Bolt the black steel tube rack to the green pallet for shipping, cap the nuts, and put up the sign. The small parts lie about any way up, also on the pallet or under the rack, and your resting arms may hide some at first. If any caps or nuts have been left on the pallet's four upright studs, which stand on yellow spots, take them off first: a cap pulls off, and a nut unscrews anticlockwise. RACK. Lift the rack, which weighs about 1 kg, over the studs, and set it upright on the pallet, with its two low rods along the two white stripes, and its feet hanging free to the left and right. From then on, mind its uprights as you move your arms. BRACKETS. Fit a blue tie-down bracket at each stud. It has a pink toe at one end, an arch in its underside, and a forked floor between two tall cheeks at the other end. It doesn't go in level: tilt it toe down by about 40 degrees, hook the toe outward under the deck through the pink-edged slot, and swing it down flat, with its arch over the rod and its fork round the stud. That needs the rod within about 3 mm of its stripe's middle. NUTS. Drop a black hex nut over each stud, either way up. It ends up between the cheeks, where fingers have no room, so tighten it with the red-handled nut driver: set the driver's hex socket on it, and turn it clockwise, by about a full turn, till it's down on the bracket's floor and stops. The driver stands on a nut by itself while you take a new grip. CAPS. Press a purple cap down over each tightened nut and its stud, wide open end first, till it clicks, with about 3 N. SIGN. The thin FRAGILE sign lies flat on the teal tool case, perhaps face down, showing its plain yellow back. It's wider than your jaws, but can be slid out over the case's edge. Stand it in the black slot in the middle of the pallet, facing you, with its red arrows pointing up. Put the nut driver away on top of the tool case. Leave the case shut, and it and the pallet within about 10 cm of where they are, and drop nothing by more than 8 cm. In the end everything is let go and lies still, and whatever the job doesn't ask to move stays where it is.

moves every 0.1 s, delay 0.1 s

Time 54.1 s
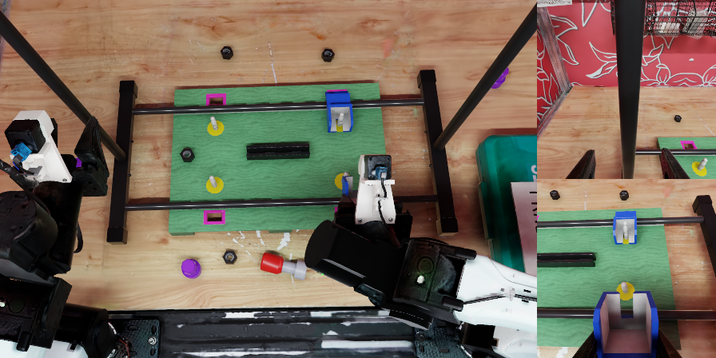C571 R525681304495563577600505503042 L427653322498515599600500502049

R494501514519503499490
R498505509512503500490
R500505506508502501490
R499502505507502502490
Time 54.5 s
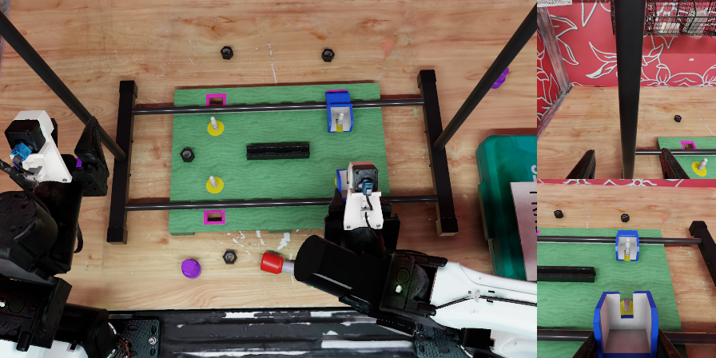C571 R524686307497551586600500503042 L427653322498515599600500502049

R499501505506502502490
R499498505506502502490
R499494505506502502490
R499492505506502502490
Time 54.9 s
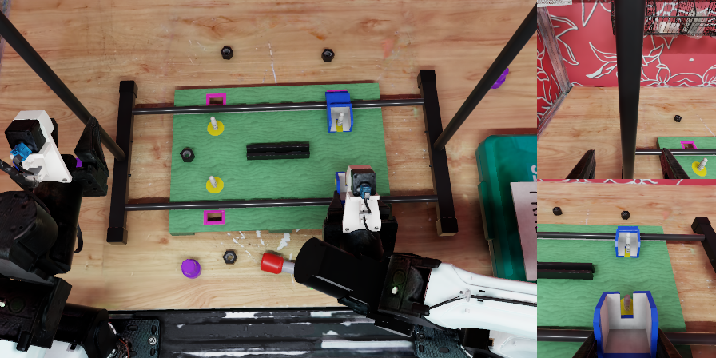C571 R524688307497551586600501503042 L427653322498515599600500502049

R499492505506502501490
R500492504505503501490
R501492504505503501490
R501493503504502501490
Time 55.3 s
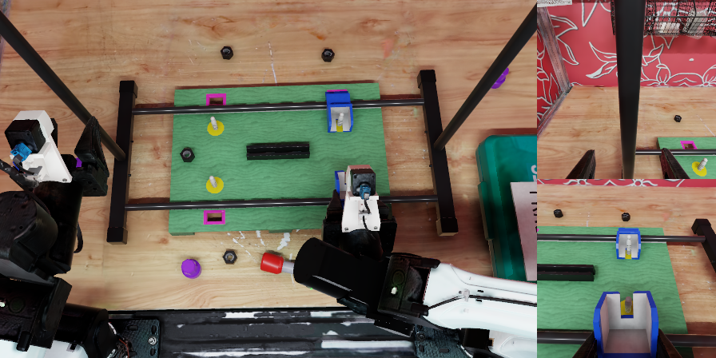C571 R523688308498549587600500503042 L427653322498515599600500502049

R500494503503501501490
R499496502
R499497501
hold
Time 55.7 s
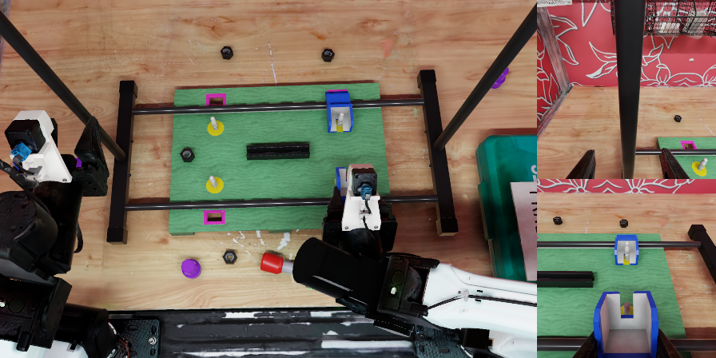C571 R523687308498547588600501502042 L427653322498515599600500502049

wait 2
R500497496501500501490
R500495493502500502490
R500495493
R502496496
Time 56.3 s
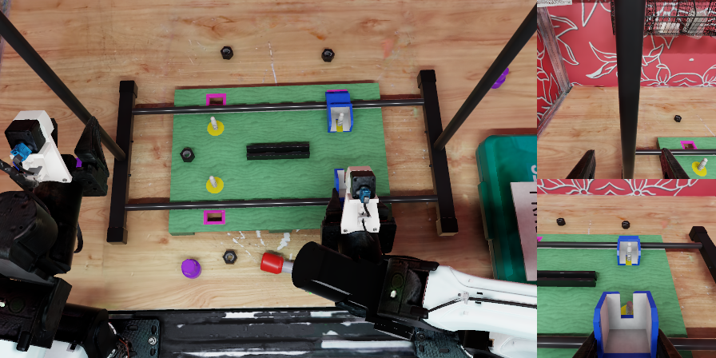C571 R522686307496545589600502503042 L427653322498515599600500502049

R504498499
R503499499
R503499499
R502499499
